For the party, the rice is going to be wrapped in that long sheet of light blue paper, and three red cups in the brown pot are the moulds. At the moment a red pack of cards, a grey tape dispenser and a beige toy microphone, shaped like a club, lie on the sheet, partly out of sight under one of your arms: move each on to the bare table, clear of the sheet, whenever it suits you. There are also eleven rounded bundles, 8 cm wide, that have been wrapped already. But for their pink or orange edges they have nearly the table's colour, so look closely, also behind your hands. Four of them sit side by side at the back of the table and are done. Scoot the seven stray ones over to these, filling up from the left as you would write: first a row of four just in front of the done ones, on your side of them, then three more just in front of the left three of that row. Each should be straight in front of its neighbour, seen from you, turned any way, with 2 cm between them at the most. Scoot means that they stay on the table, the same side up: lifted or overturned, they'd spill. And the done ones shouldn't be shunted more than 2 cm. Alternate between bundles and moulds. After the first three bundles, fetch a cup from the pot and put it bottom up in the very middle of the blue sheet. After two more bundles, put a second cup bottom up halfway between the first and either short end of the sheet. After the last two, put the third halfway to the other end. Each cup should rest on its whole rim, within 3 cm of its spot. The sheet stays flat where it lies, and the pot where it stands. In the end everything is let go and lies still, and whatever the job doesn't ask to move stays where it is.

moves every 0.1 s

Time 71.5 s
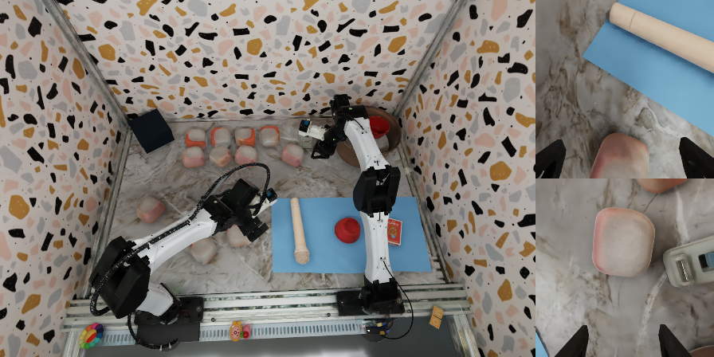C560 R547724407462592511537505593059 L493720338538588527557501418094

R500513504500500496500 L454502493496501502500
R500513503500500496500 L463501492497502501500
R500512503500500496500 L464501490497503501500
R500512503500500496500 L462503489496503501500
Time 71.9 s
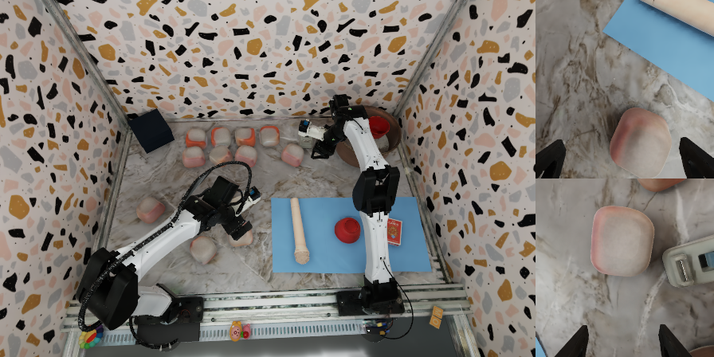C560 R547724407463592511537504593059 L481719339536589528559502419094

R500512503500500497500 L455503490496502501500
R500511503500500497500 L465502490496503501500
R500510502 L466502488496503501500
R500507501 L465503488496504500500
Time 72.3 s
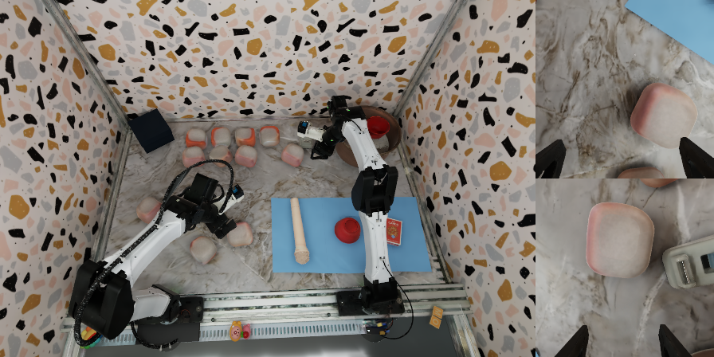C560 R547726407465593511537503593059 L468719340534589529561502421094

R500504500 L457504488495503500500
L467504487495503500500
L470503486495504500500
L467504485495504500500
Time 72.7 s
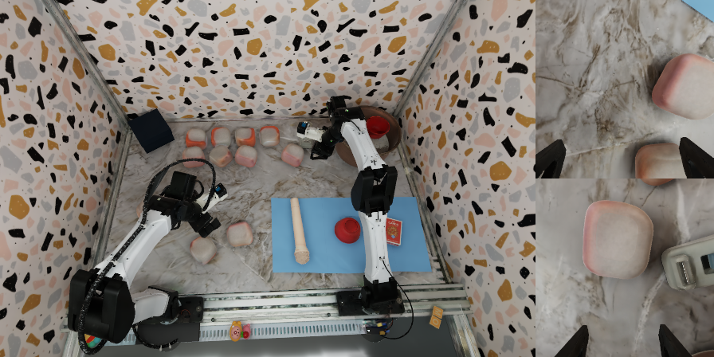C560 R547727408466593511536502593059 L456719341532590529563503423094

L460503486495503499500
L470503486496504499500
L473503485496505498500
R500498500 L471502486496505498500
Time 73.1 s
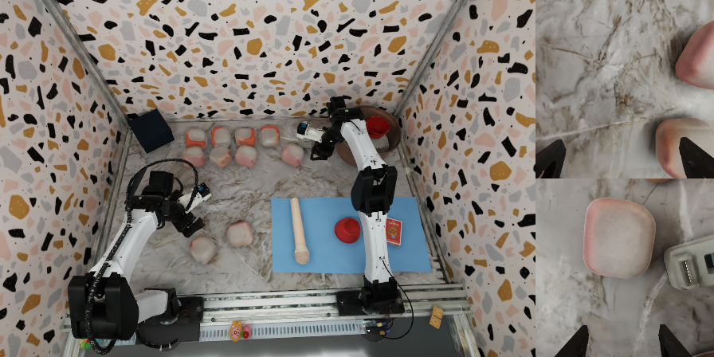C560 R547728407466593511536503593059 L443720341529591529565503424094

R500498500 L464502488496503498500
R500498500 L474501489496504498500
R500498500 L477500491496505497500
R500498500 L474499493496505496500
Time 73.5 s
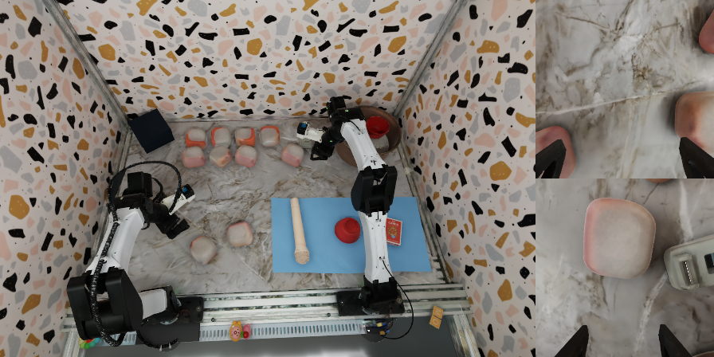C560 R547728407466593511536503593059 L430721340527592528567503426094

R500498500 L466498494497503496500
R500498500 L475499493497503496500
R500498501 L478498492497504496500
R500498501 L476498493497504496500
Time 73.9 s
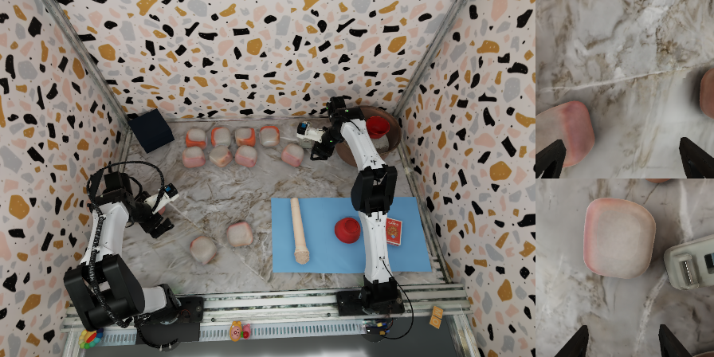C560 R547728407466593511536503593059 L418721340525593528568503427094

R500498501 L469498494497503496500
R500498501 L477499494497503495500
R500498501 L479501493497503495500
R500498501 L477502493497503495500
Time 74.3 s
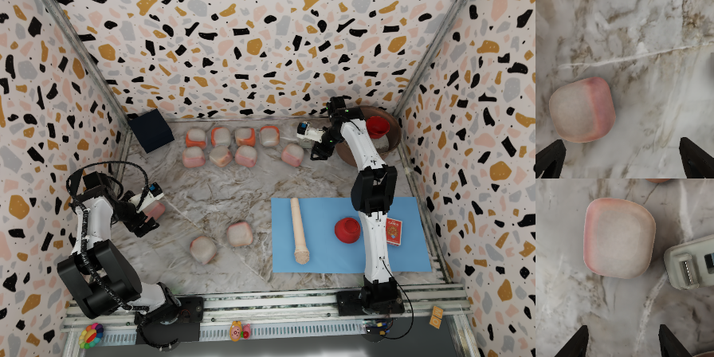C560 R547728407466593511536503593059 L406722340523593527569503428094

R500498501 L471503494497502495500
R500498501 L478502494498502495500
R500498501 L485503494498503495500
L490504493498503494500
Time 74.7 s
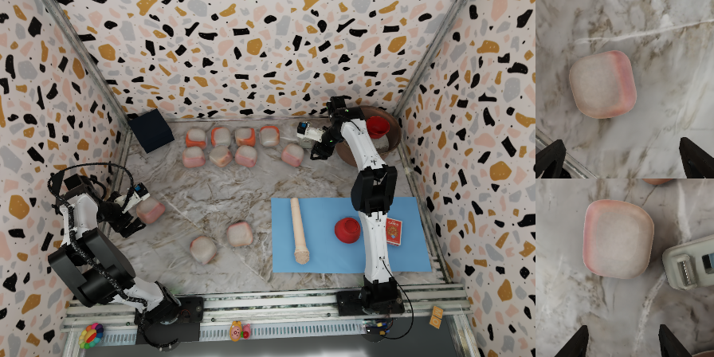C560 R547727408466593511536502593059 L395723340522594527570504428094

L490504494498502494500
L492504494498501494500
L496503494498501494500
L498501495498501494500
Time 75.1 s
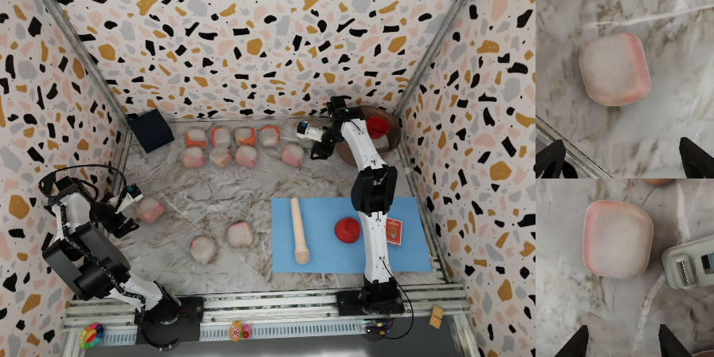C560 R547727408466593511536502593059 L389725340522594526570504429094

L499501495498501494500
L500501494498501494500
L501502493498501494500
L501502493498501494500
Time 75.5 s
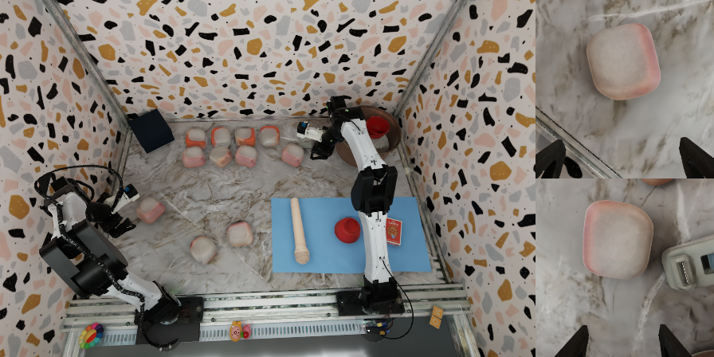C560 R547727408466593511536502593059 L387725340522594527570504429094

L503501493498501494500
L505500494498501494500
L507500494498501494500
L508500494498501494500
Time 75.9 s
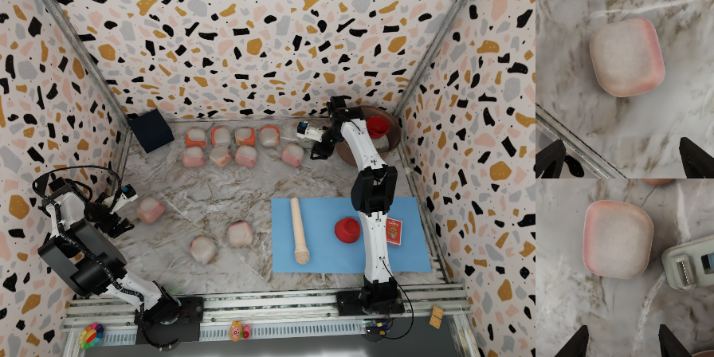C560 R547727408466593511536502593059 L385726340521594527570504429094

L508500493498500493500
L508500493498500493500
L508500494498500494500
L507499496499501495500
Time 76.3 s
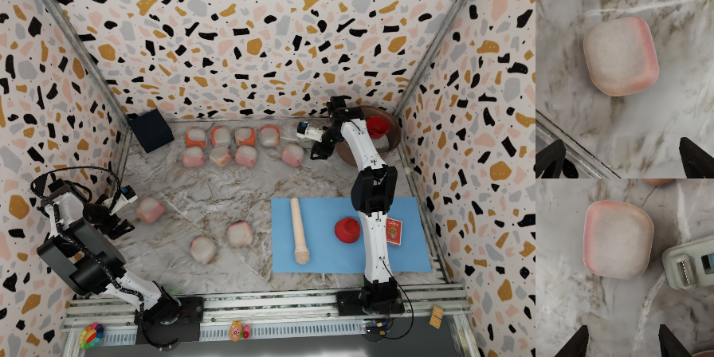C560 R547727408466593511536502593059 L386726339524594525570501429094

L505498499500501497500
L503499500
hold
hold
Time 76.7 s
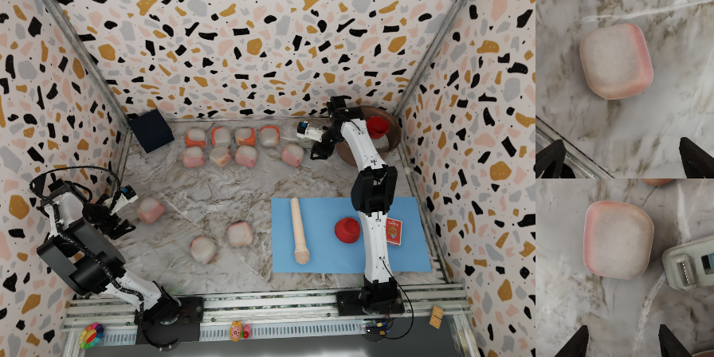C560 R547727408465593511536502593059 L387726339527593525569500428094

hold
hold
R496508500500499500500 L500501500499500500495
R492516501500497500500 L500501500500500500495
R489523501499496500500 L500500500500500500493
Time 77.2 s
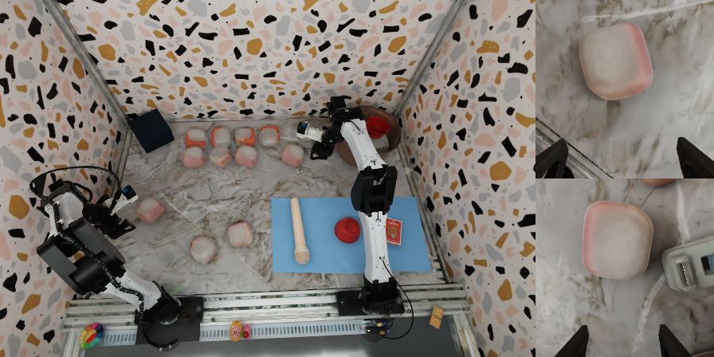C560 R546728408465593512536502593059 L387726339527593525569499428089

R486530500499495500500 L499499500500500501493
R486537500498496500500 L499499500500500501493
R488540500498496499500 L499499500500500501493
R480533504500498500500 L500499500500500501493
